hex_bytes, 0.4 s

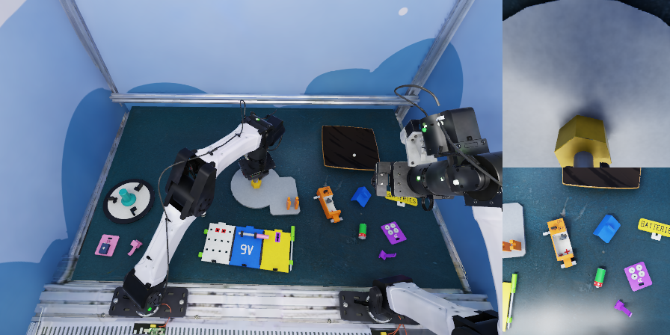R 313 514 317, 1 87 49, 100 1 -3, 93. L 16 797 504, 0 100 0, 92 0 38, 12. Camera 847, 0 82 57, 100 0 0

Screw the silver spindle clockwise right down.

8008008008008008000167FC7FB80480B808F5DE42
